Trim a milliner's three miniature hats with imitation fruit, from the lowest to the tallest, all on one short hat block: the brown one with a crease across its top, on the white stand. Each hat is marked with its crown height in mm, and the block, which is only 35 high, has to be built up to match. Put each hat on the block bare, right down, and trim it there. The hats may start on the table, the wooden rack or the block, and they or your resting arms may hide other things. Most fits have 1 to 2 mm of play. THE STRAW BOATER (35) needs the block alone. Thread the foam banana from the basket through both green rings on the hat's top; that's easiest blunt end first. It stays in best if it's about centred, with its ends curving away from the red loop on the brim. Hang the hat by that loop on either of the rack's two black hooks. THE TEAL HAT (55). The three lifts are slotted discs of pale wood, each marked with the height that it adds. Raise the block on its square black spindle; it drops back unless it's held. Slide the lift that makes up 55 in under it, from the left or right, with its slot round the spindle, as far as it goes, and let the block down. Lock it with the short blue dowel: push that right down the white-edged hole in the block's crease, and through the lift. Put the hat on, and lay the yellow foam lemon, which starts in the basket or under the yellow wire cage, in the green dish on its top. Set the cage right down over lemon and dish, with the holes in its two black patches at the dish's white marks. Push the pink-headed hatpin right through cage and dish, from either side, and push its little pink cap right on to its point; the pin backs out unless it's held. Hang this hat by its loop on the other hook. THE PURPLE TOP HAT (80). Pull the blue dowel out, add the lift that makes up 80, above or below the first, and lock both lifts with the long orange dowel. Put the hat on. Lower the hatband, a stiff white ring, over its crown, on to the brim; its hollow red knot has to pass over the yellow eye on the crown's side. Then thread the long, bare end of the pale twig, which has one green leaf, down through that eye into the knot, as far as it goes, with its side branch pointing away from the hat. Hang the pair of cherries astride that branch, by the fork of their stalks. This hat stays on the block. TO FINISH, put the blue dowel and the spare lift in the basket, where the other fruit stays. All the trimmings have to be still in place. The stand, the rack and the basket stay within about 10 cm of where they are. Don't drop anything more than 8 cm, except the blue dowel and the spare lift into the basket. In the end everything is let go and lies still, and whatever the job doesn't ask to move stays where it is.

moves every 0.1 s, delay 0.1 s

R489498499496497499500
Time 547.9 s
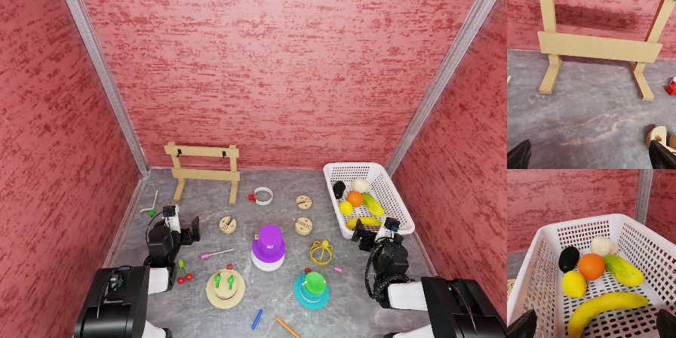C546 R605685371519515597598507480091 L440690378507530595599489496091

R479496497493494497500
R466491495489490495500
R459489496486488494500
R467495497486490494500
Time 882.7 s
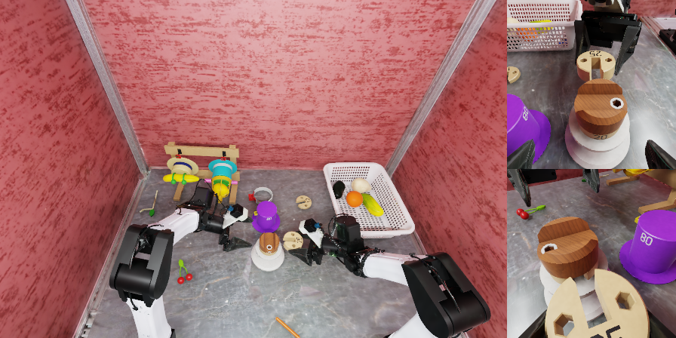C546 R536694359414539533537503593065 L501686362593536495496499400085

R500498497 L512493492499513492500
R501498497 L511492493499511492500
R500498498 L512492494498510492500
R500497499 L512491495498509492500
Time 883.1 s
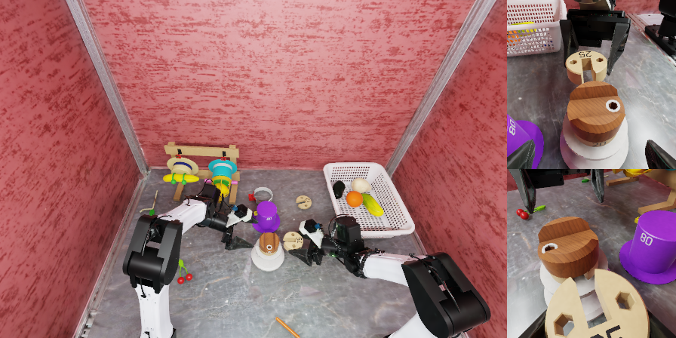C546 R536694358414539533537503593065 L503687361592536485484499401085

R500497499 L510491495498507492500
R500497499 L507490494497505492500
R500497499 L505489495497503492500
R500497499 L505488497498502492500
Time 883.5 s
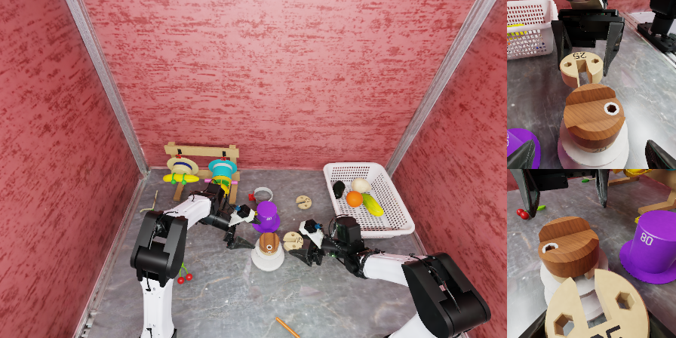C546 R536694358414538533537503593065 L505688361591536480478500402085

R500498499 L505489498498501492500
L505489498498501492500
L505490499498501493500
L504492499498501494500
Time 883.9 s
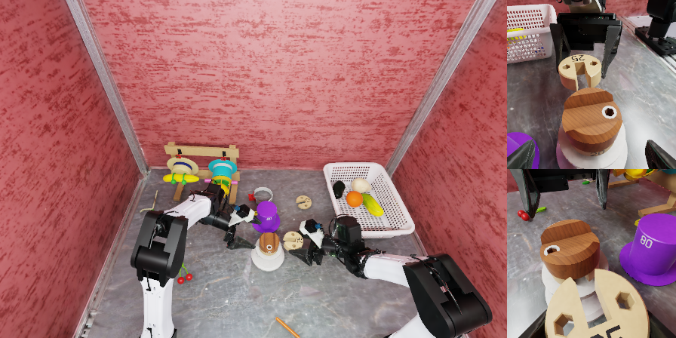C546 R536694358414538533537502593065 L506686361592533479478500402085

L502495500499500496500
L501497499
hold
hold
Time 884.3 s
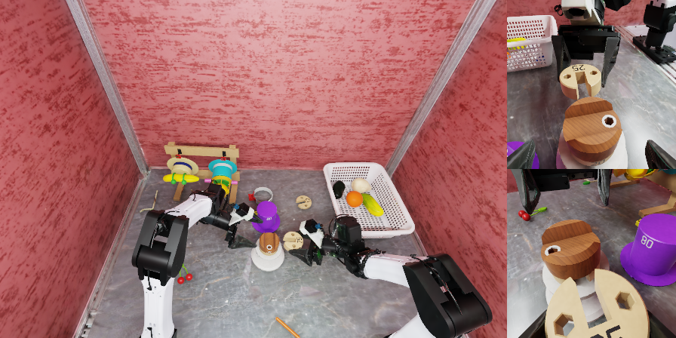C546 R536693358414538533537502593065 L506685361593528478477500403085

hold
L499502499
hold
hold
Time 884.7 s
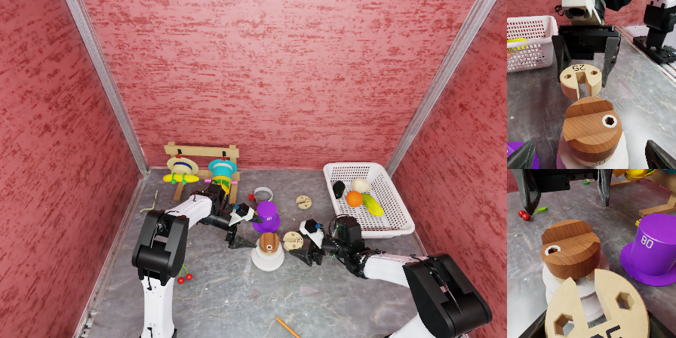C546 R536693358414538533537502593065 L506685361593528478477500403085

hold
hold
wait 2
L508506497
L515512495501501501500
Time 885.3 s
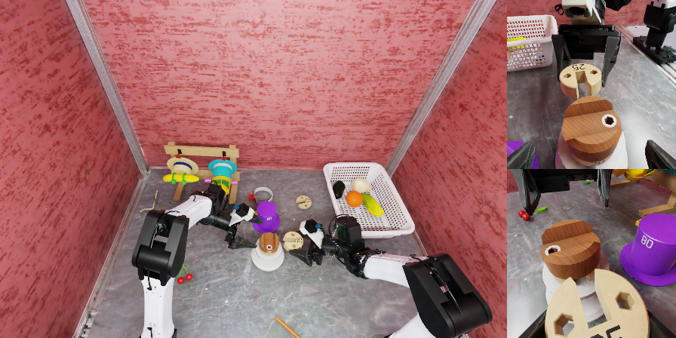C546 R536693358414538533537502593065 L507685360593528478478499403085

L516512495
L516510500
L513509504503499500500
L512509504
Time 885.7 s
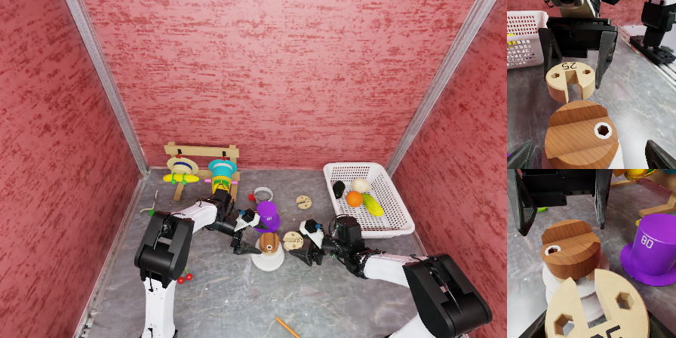C546 R536693358414538533537502593065 L511690357593528476476496403085

L512508503503499500500
L511506504504499501500
L507503505504499501500
L506503505504499501500
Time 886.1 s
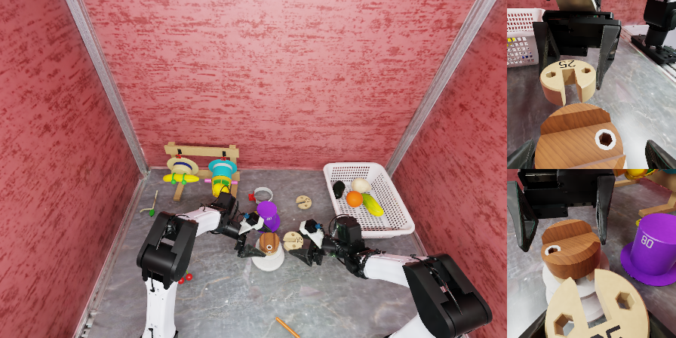C546 R536694358414538533537503593065 L515692356593527476476496403085

L506504505503499501500
L507507503503499501500
L508507503503499501500
L506506503503499502500
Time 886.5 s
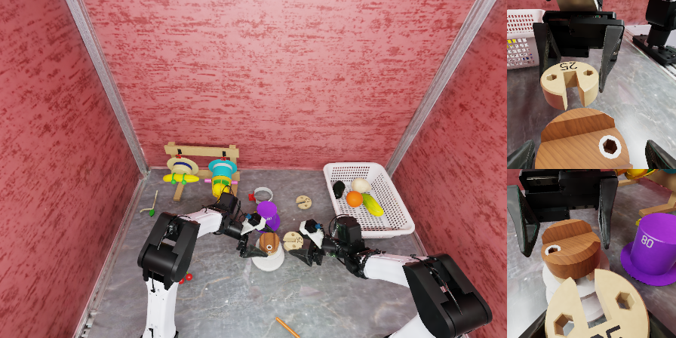C546 R536694358414538533537503593065 L516693356593527476476497403085

L504504505503499502500
L502503505503499502500
L501503505502499501500
L501503505
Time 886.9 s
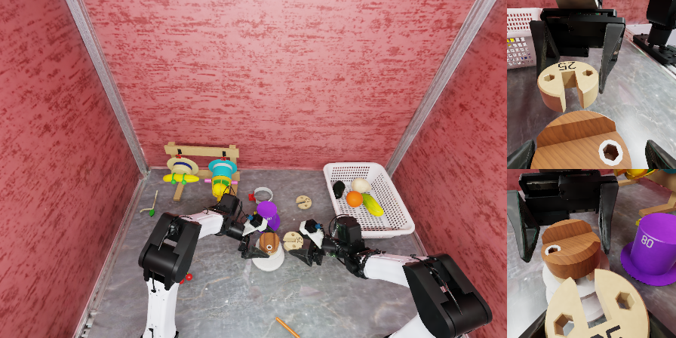C546 R536694358414538533537503593065 L517694356593527476476497403085

L501503505
L501503504
L500503503
L500502502
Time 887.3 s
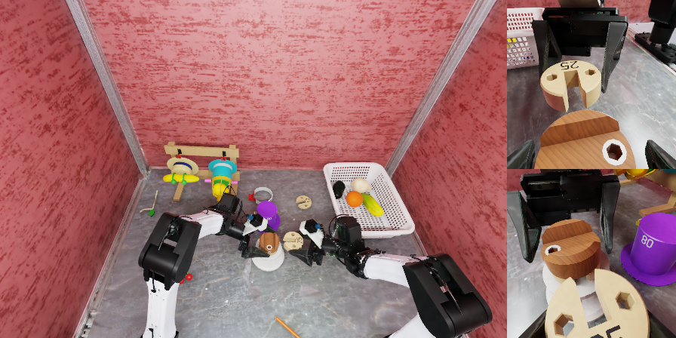C546 R536694358414538533537503593065 L517694357593528477476498403085

L500502501
hold
hold
L500501501500500500479
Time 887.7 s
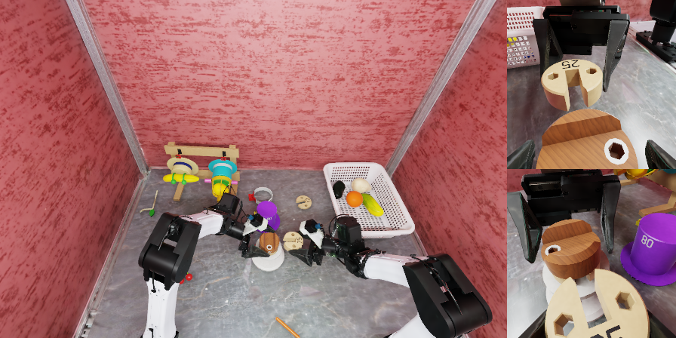C546 R536694358414538533537503593065 L517694357593529477477499403085

L500501501500500500479
L500501501500500500488
hold
hold
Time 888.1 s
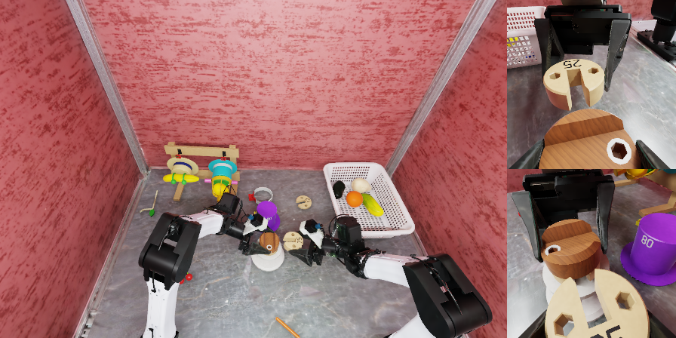C546 R536694358414538533537503593065 L517694357593529478477499403068

hold
L500501499499500500506
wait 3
L500491499
L500481499
L500472499
L500463499
L500466498
L499471498
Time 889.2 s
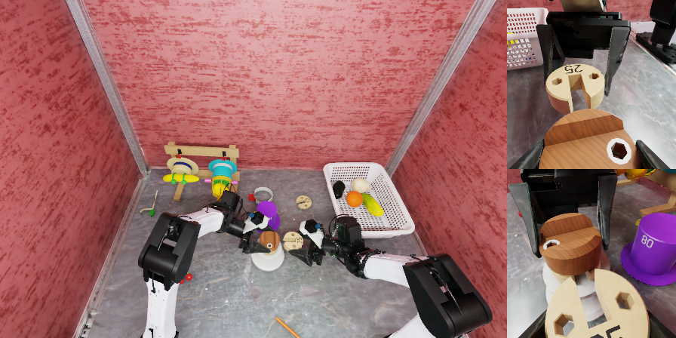C546 R536694358414538533537503593065 L517690358593529477477498403068

L499479498
L499482498
L500483499
L500483499
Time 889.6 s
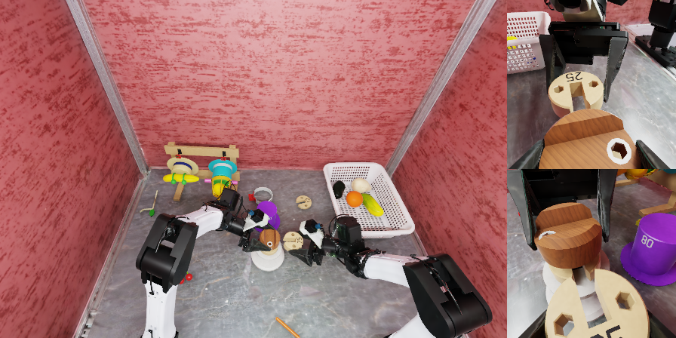C546 R536694358414538533537503593065 L517689358593529477477499403068

L500484499
L500489499
L500494499
hold
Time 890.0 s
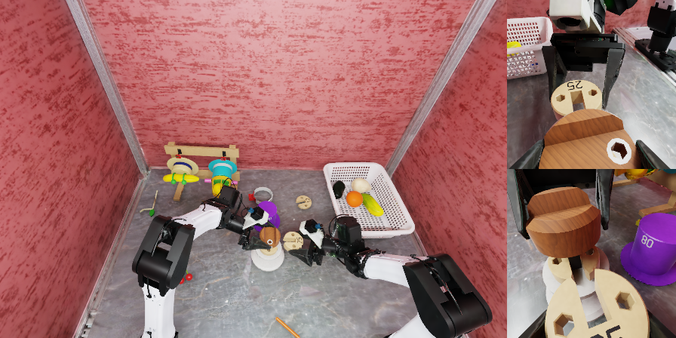C546 R536694358414538533537503593065 L517685357593529478477499403068

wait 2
R497500500500499500490
R495500500
R492500501
R488500501499498500490
R486500502
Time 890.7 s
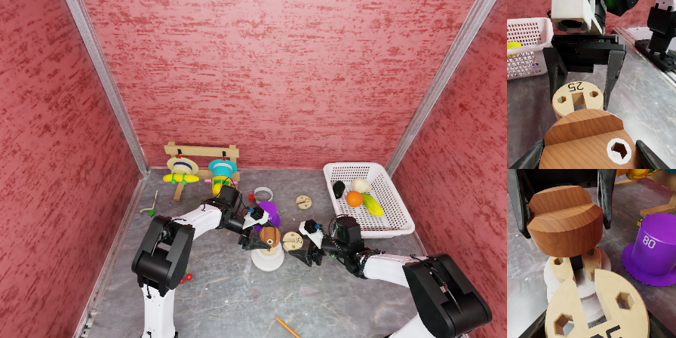C546 R535694357413538532536503593065 L517685357593529478477499403068

R485500504
R485500506
R486501507
R488499509
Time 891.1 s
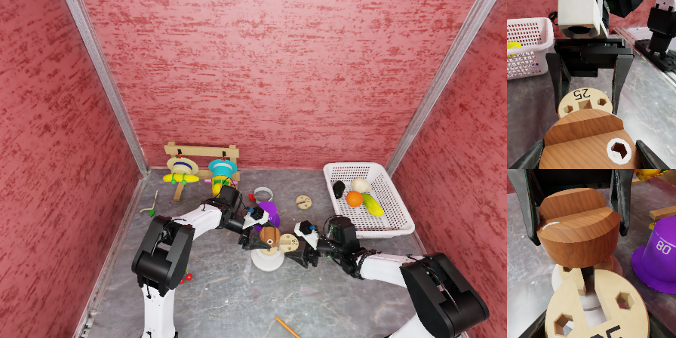C546 R531694356413539529534504594065 L517685357593529478477499403068

R488498509
R488498509
R487498509
R491498509
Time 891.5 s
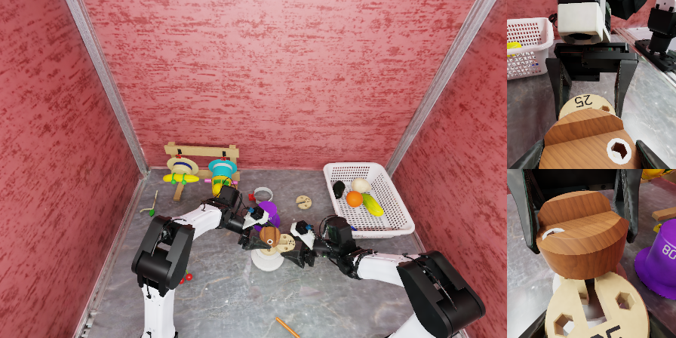C546 R528694356413539529534504594065 L517685357593529478477499403068

R493498509
R495497508
R495497508
R495497508
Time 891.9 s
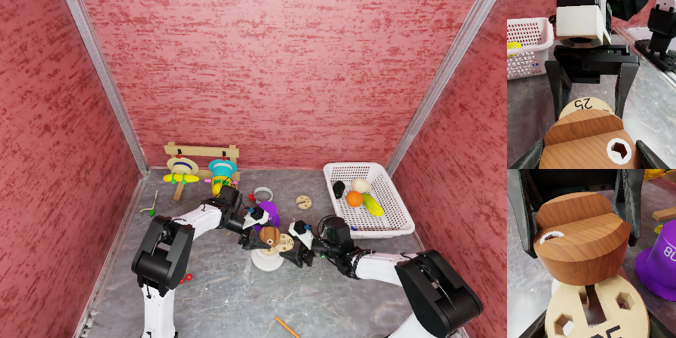C546 R528694356413539530534504594065 L517685357593529478477499403068

R495497508
R496498506
R498499503
hold
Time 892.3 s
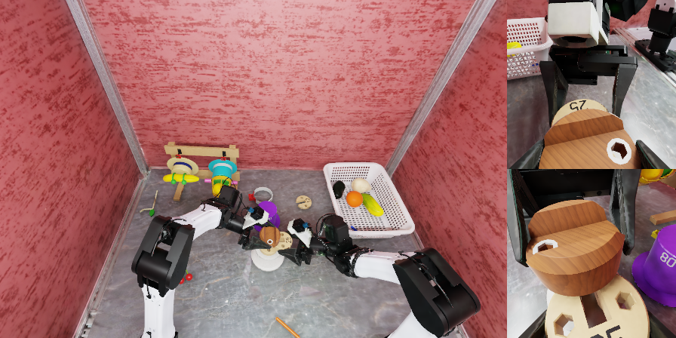C546 R527694358413538531535503594065 L517685357593529478477499403068

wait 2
R498500500
R496500500
R494500500
R494500501
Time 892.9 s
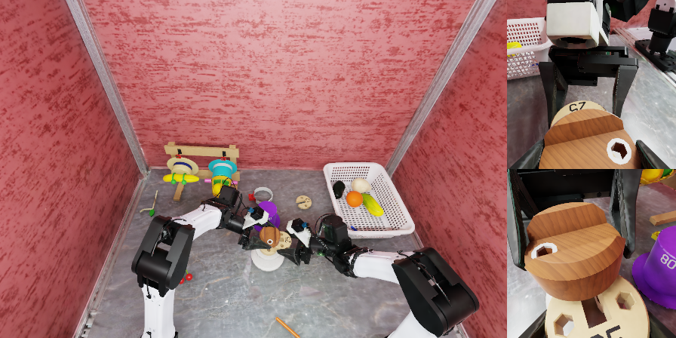C546 R526694358413538531535503594065 L517685357593529478477499403068

R494500501501500500490
R494500501
R493500501
R492500501
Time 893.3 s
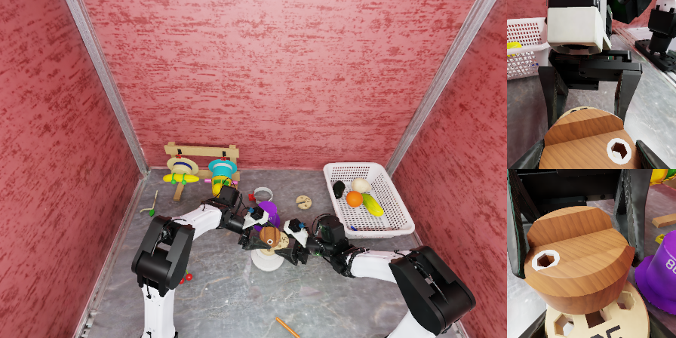C546 R523694358413538531534503594065 L517685357593529478477499403068

R494499501
R494499501
R494499501
R494500501
